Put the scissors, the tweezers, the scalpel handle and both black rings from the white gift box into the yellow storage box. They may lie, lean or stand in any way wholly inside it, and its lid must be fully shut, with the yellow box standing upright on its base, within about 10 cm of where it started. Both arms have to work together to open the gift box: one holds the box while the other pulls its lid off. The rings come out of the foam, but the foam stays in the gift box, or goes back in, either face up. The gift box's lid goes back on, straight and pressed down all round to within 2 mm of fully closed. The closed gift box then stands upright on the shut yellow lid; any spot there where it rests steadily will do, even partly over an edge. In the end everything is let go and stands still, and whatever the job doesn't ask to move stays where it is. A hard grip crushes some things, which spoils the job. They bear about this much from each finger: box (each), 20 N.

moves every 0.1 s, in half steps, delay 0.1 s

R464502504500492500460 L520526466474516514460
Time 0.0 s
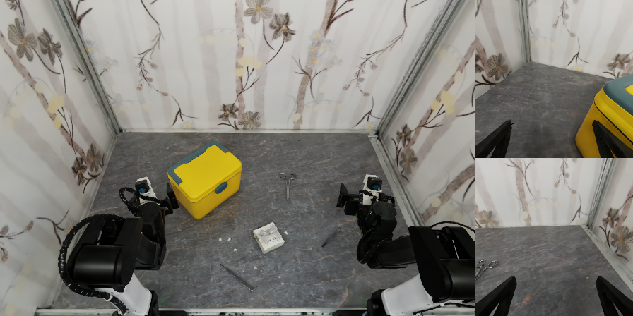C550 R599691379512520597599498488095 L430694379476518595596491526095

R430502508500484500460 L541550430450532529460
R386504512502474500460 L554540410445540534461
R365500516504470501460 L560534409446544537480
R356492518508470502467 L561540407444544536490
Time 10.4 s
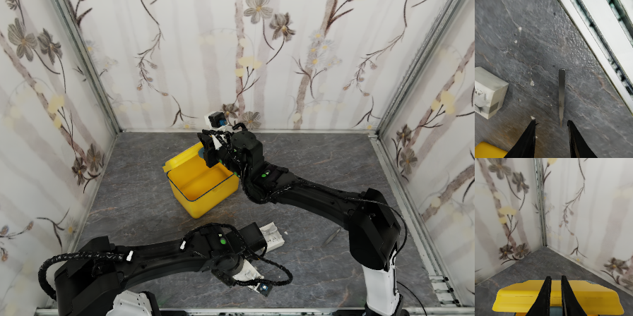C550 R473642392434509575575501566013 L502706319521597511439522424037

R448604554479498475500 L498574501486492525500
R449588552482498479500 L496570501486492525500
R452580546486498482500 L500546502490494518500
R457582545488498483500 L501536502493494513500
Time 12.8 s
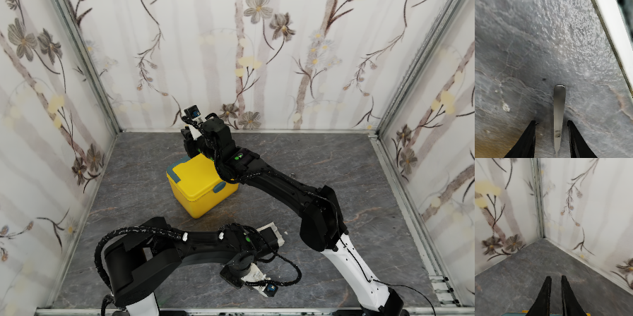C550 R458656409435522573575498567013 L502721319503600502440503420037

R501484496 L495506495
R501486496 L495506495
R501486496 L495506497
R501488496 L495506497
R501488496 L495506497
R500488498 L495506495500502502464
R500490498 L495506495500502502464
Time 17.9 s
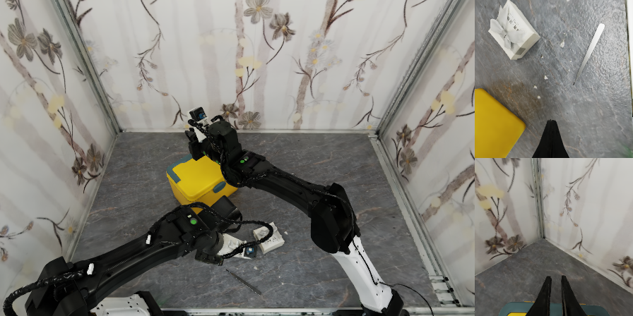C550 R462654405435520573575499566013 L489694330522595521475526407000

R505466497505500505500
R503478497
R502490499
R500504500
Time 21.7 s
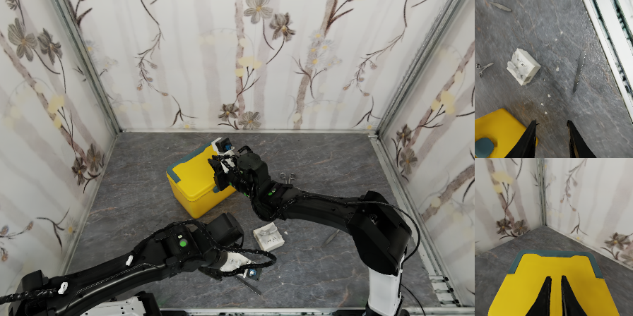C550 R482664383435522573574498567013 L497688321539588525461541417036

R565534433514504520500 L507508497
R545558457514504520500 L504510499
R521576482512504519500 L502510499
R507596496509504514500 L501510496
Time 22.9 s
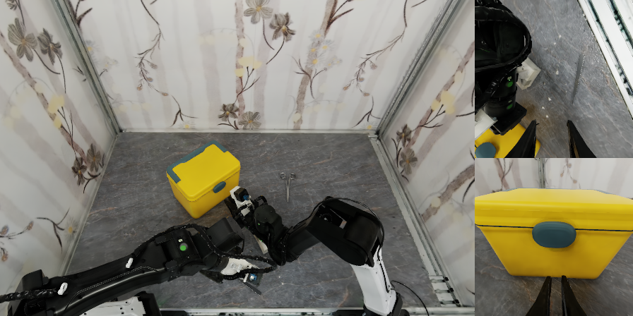C550 R492701372435519574575497567013 L498689320541588525459542419036

R510498492
R510500492
R508500494
R503496495
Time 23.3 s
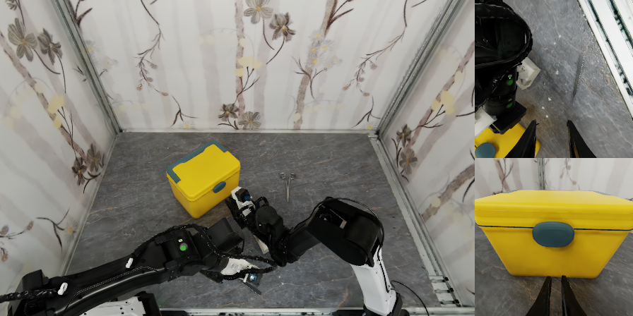C550 R493701372435518574575498566013 L498689320541588525459542419036

R500494498
R500496498
R502496500
hold
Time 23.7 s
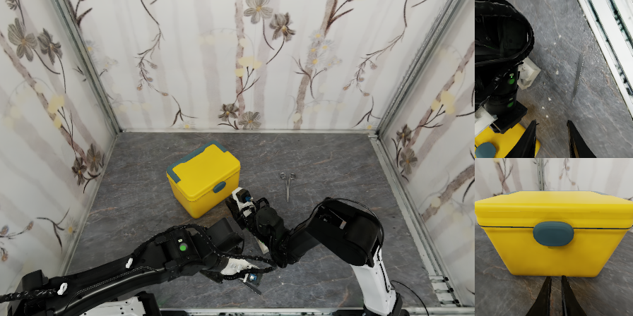C550 R493701371435518574575499566013 L498689320541588525459543419036

hold
hold
R500496500
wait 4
R487496513
R473494527500502500500
R463494536
R459502542500504498500
R469526538496504493500
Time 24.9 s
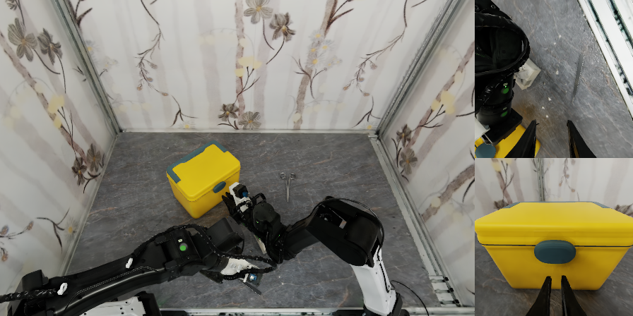C550 R489695374435513575575500566013 L498689320541588525459543419036

R476546533492504490500
R486534523493502488500
R492518515494502490500
R496500509494500490500
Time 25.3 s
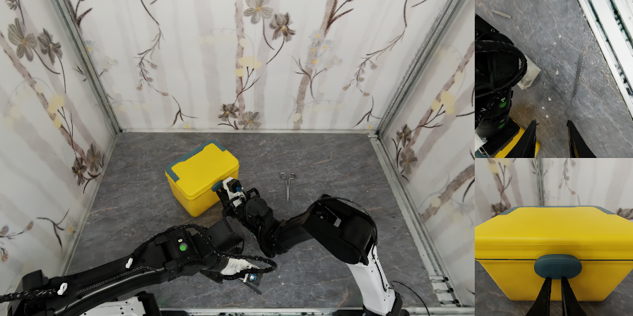C550 R485695378436514575576500565013 L498689320541588525459543419036

R498478508496500493500
R496448509
R493424511
R485416519499500498500
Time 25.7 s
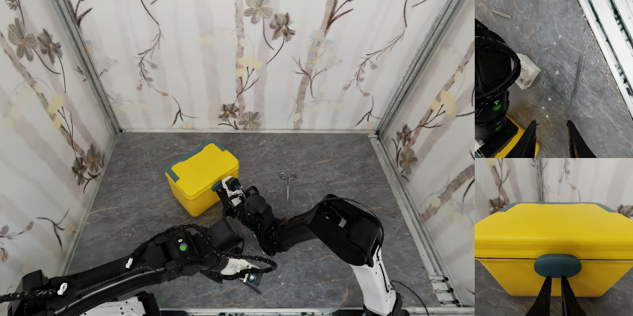C550 R486693378436518575576499565013 L498689320541588525459543419036

R480420526495500495500
R474422533494500492500
R473424537492500492500
R473436543488500489500 L510524494494502509500
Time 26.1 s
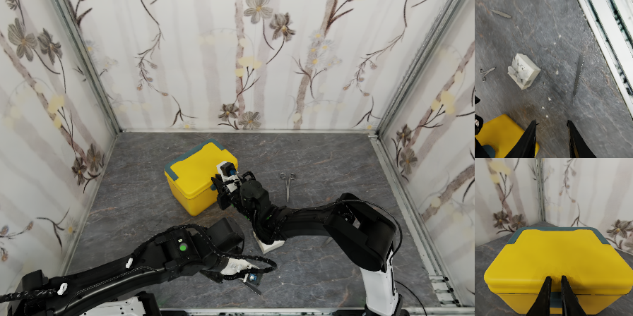C550 R481678381436517575576499565013 L498689320541588525459542419036

R473446547487500487500 L519550490490504518500
R470452548487500487500 L526572486483506527500
R468460550485498484500 L531576489483506529500
R463482551487498485500 L537568492484504525500
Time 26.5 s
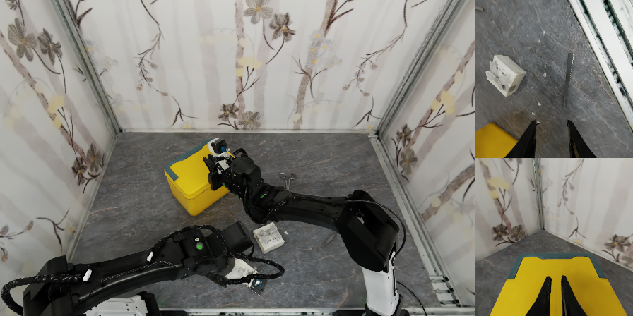C550 R476662387437517576577500564013 L499698318530594518452531418036

R461508554485498484500 L545560494487504522500
R458532558487498485500 L546558494487504520500
R455538559489498485500 L543560494487504520500
R458530558492498490500 L532554495488502518500
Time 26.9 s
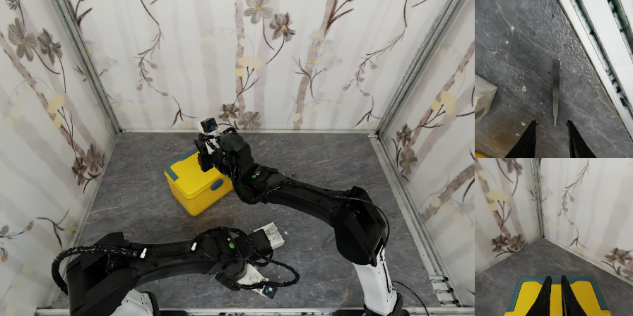C550 R469653395438518576577500564013 L503711316514599509444515418036

R460522556496496493500 L523546497488500516500
R463520555497496493500 L517534498491498512500
R463524555497498493500 L513528497491498510500
R465532551496498493500 L511524496492498508500
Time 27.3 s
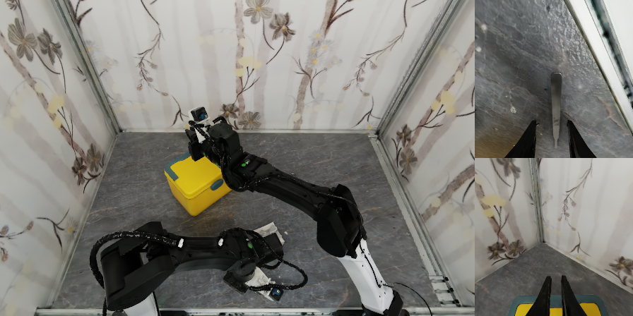C550 R463649403437516576577500564013 L505719316505600504442506418036

R466540550496498491500 L511520496492498506500
R477548536494498490500 L510512494495498503500
R490552524493498488500 L510508494
R498556516493496488500 L508508494
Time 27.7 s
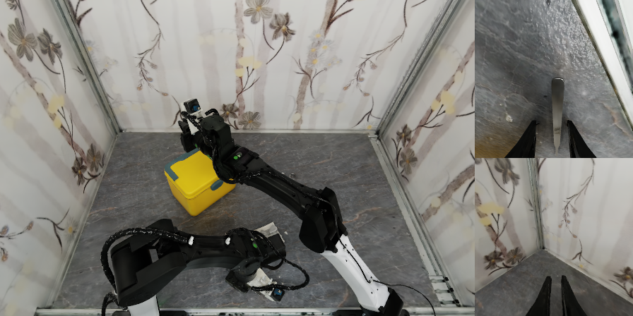C550 R457648408437514576577501563013 L506721316502600503442504418036

R499544514494496490500 L508508494
R499540514496498491500 L508508494
R501540515496498491500 L508508494
R499536512497498493500 L507508496
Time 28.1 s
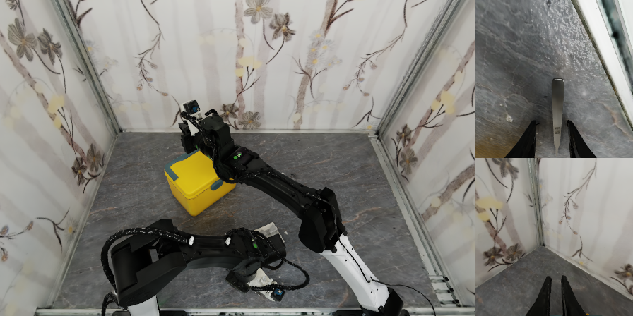C550 R458650409437517576577500564013 L506721316502600503442503418036

R498526508 L505508495
R497512503 L503508495
L503508495
R499494498 L501506494
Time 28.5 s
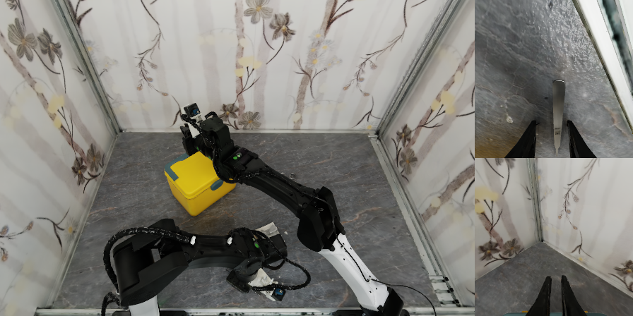C550 R458655410437520575576499564013 L506721316501600502443503418036

R499492498 L501506494
R500492500 L501508494
R500492500 L501508494
R500492500 L501506494
R500494500 L501506494
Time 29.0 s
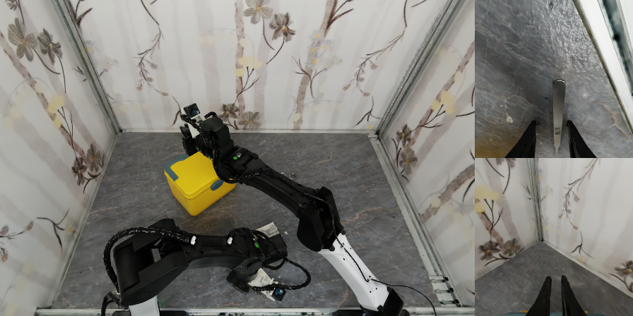C550 R458654410437520575576499565013 L506721316501600502443503418036

L501506494
L501506494
L501508494
L501506494496500501464
L501508494496500501464
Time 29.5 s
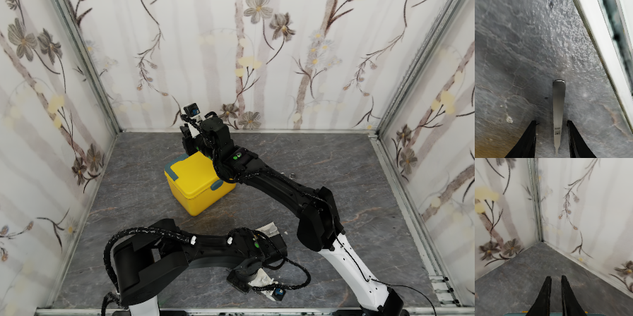C550 R458654410437519575576499565013 L506721316501600502443502418025

L502506500500500500487
L501506502500500500493
L501506502500500500493
L501506502500500500493
L501506502
L501506502
L501506502
L501506502
L501506502
L501506502
L501506502
L501506502
L501506502
L501506502
L501506502
L501506502
L501506502
L501506502500500500507
L501506502
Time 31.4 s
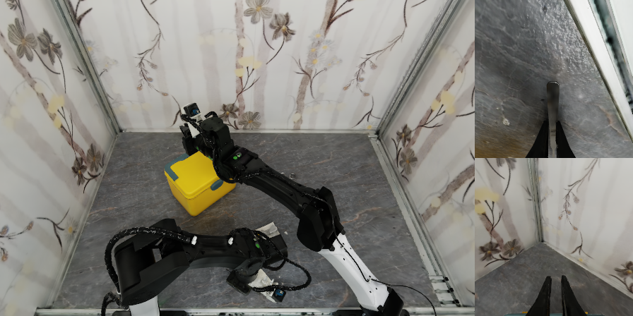C550 R458654410437519575576499565013 L506721315500600501443501418008

L501506502
L501506502
L501506502
L501506502
L501506502
L501506502
L501506502
L501506502
L501506502
L501506502
L501506502
L501506502
L501506502
L501506502
L501506502
L501506502
L498494501
L496484499500500502500
L492472498
L490460498499500504500
L484440496499500506500
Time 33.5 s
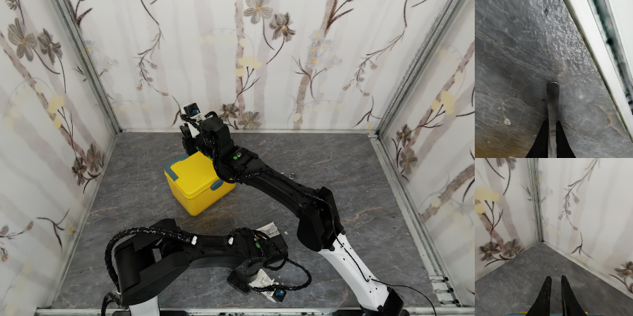C550 R458654410437519575576499565013 L506721315500600501443501418009

L481424494498500508500
L488408499500500500500
L495402503504498493500
L483408512508492483500
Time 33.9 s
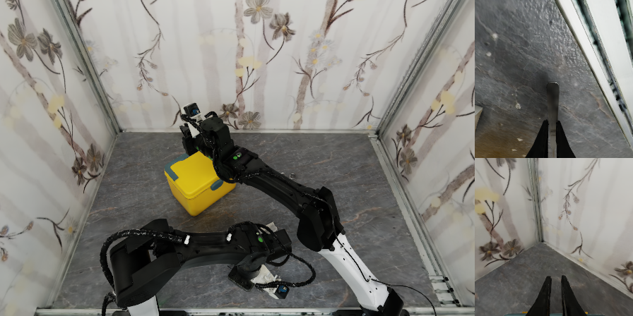C550 R458654410437519575576499565013 L507713315500600501443500418009

L468416521514486477500
L450430529519480470500
L438444539522474466500
L433454540524472467500
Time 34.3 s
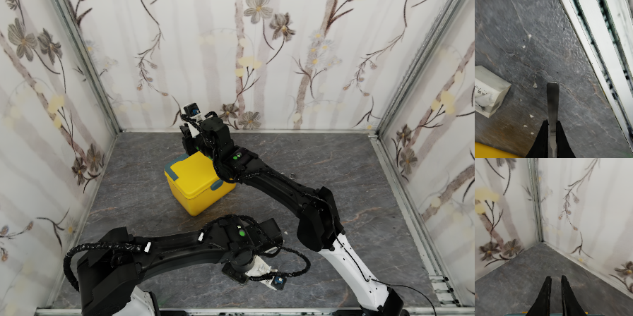C550 R458654410437519575576499565013 L504701318514599507449513415009

L436456545526472467500
R512488484505500505500 L446462539525476471500
R524474469510500511500 L453468534522480476500
R543482446508500510500 L472478524516488485500
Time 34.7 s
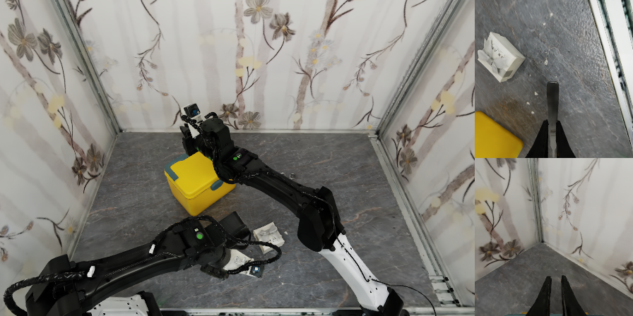C550 R458656410437520575576499565013 L494696322527594519464528411009

R559456432511500513500 L483484519512492493500
R573442416514500518500 L493490513509496496500
R578440405514498518500 L491490510507498497500
R585458392513498515500 L489492510507498497500
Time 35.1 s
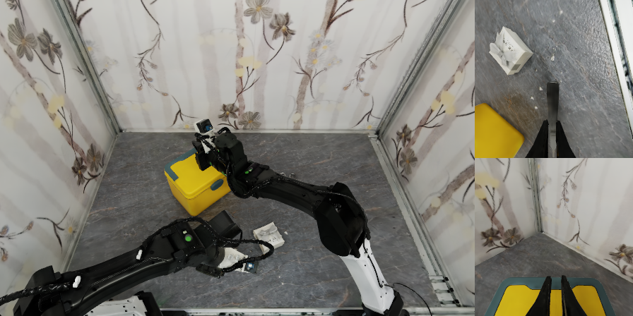C550 R469662400437521575576498565013 L492695324531593522468532411009

R590476388511498513500 L489490510507498497500
R594496388511500513500 L492492508507498497500
R591506392511500515500 L495494505
R568534419513502515500 L497498503
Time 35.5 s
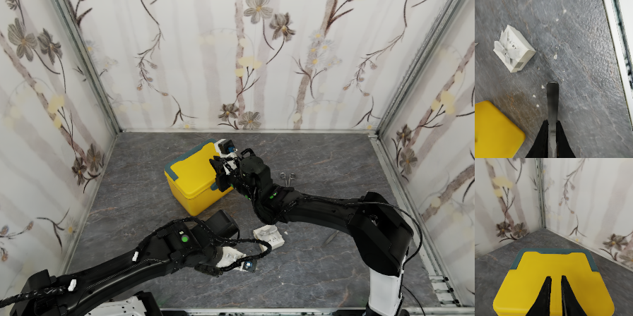C550 R483664382435519574575499566013 L491694324532592525470534411009

R548560443512502517500
R522588474509504512500
R508614492506504508500
R500620498501502502500
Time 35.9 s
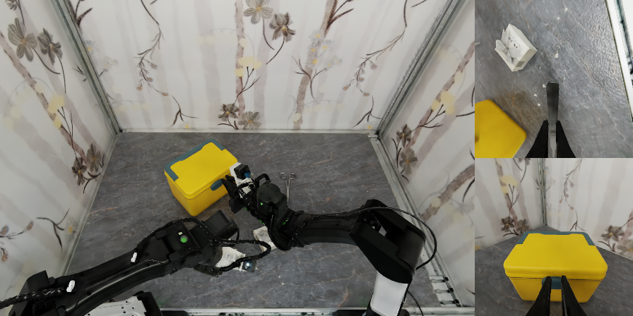C550 R490676374434513574575499566013 L491694325532591526470535411009

R503612495498502500500
R508590492498502500500
R508578492497502497500
R509556490
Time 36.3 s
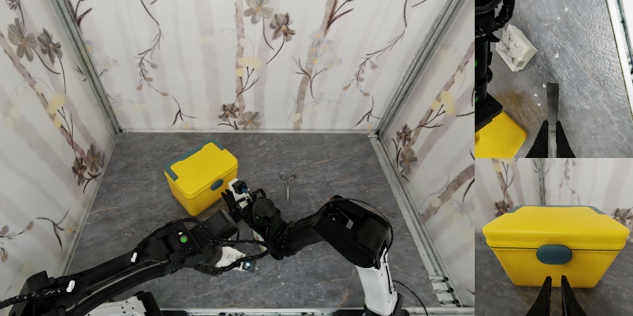C550 R490694374435515574575498566013 L491694325532591526470535411009

R511536490
R511518490
R511516490
R511520490
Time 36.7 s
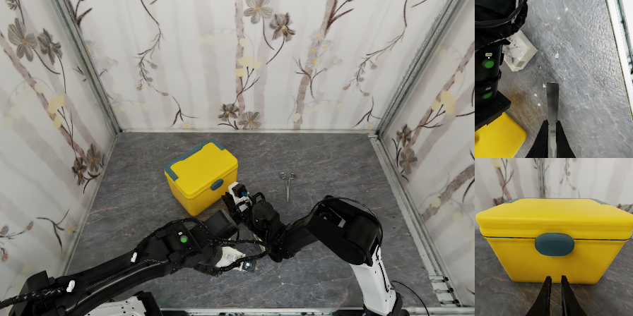C550 R490698374435515574575498566013 L491694325532591526470535411009

R511522490
R508520492
R503512495
R501508496
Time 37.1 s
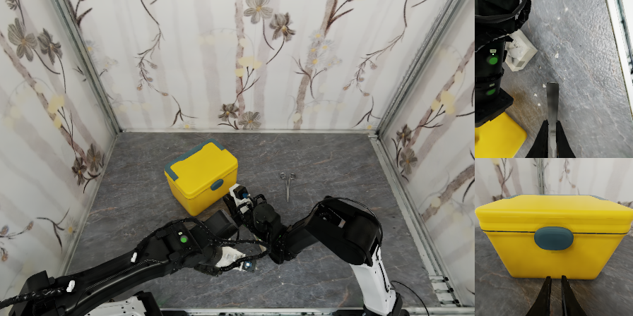C550 R491699373435517574575498566013 L491694325532591526470535411009

R500506498
R502506499
hold
hold
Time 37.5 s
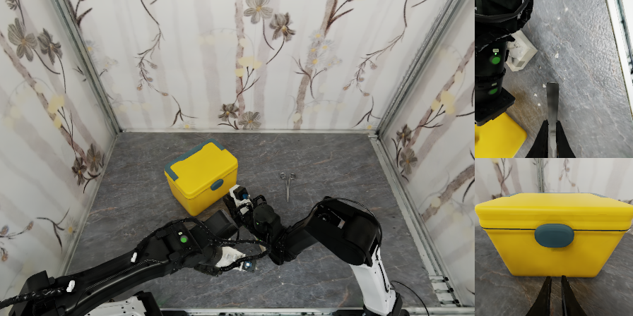C550 R491700373436517574575499566013 L491694325532591526470535411009

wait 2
R486498515
R473498529
R462494540500502500500
R459494544
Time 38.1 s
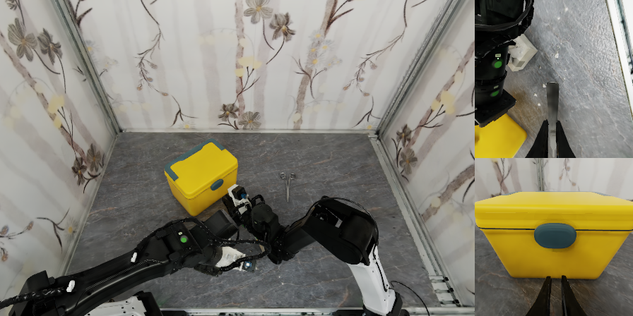C550 R489700375435517575575499566013 L491694325532591526470535411009

R466498539
R473506535
R486500523497500495500
R494488515
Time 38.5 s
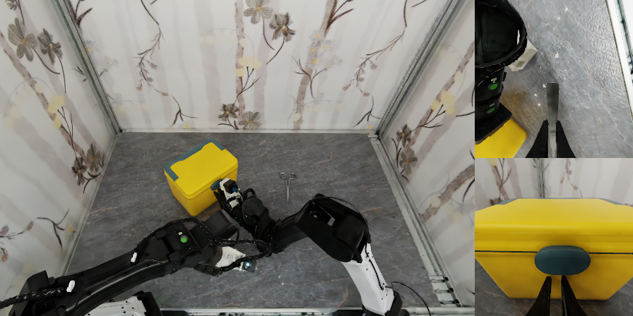C550 R483699379435515575575499566013 L491694325532591526470535411009

R500474510
R500458510
R499438512
R499416512
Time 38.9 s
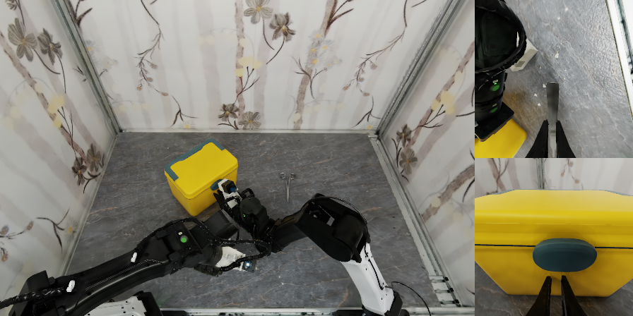C550 R483701379436520574575498566013 L491694325532591526470535411009

R497402514503500505500
R497398514
R494402519
R488396526503500505500
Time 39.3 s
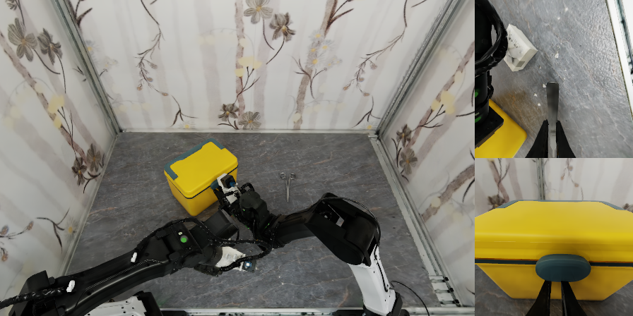C550 R483695379436522574575498566013 L491694325532591526470535411009

R480388534503500505500
R479384538503500505500
R476386540
R478390540
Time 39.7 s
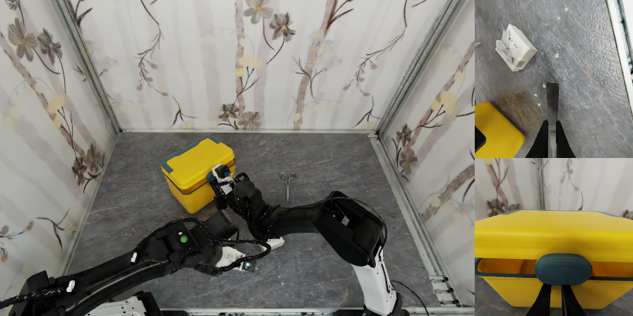C550 R479688383437524574576498565013 L491694325532591526470535411009

R479396538501500504500
R479406538
R490428526
R498454516
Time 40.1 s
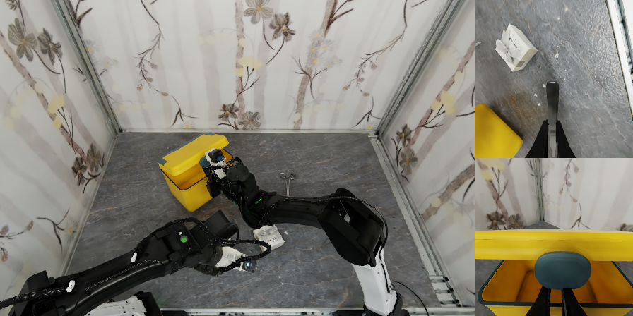C550 R475676389437522575576498564013 L491694325532591526470535411009

R504478509
R504480507
R504474507
R504472509
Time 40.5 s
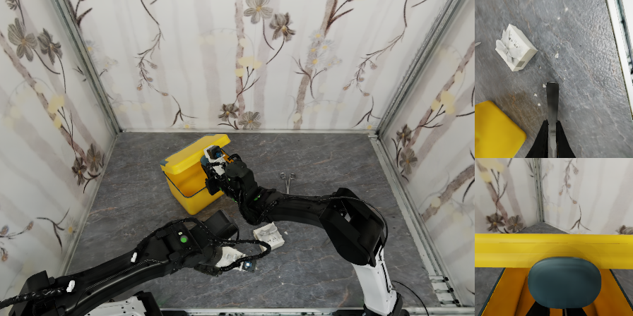C550 R474676389438523575576498564013 L491694325532591526470535411009

R504470509
R503470505
R501472502
R500476498
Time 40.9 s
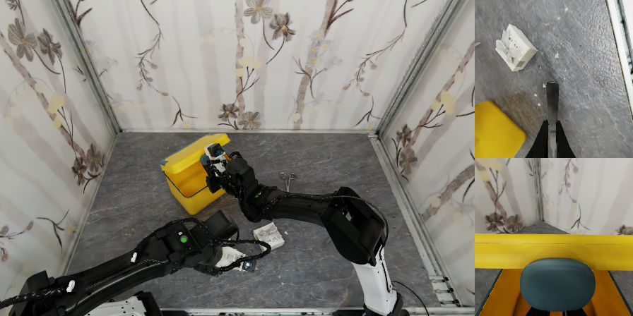C550 R475675390437524574576498565013 L491694325532591526470535411009

R500476498
R500478498
R500482498
R498488500
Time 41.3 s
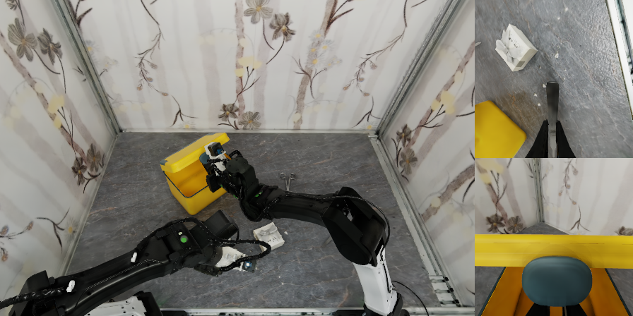C550 R475673390437523574576499565013 L491694325532591526470535411009

R498496500
hold
hold
hold
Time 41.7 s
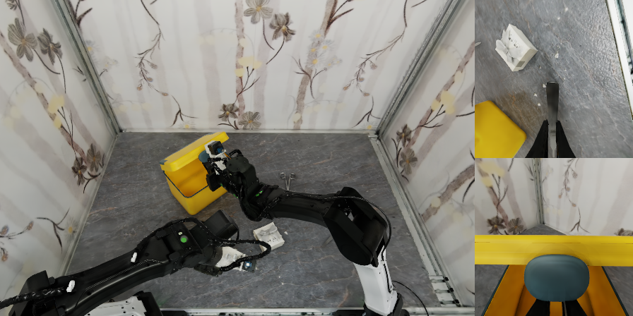C550 R475672390437522574576499565013 L491694325532591526470535411009

R489488510
R481478520499500498500
R473468529
R471484534496500493500
R471520538493500488500
